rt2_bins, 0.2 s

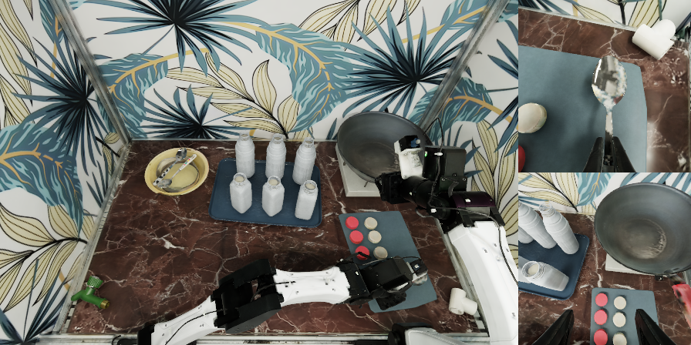R 343 -280 287, 73 11 -67, 14 -99 0, 58. L 157 -324 63, 22 -71 -67, -96 -29 0, 9. Camera -97 51 884, 61 -1 -79, 0 -100 1

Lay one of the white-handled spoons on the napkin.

0 128 128 128 128 128 128 92 127 117 122 129 128 126 255
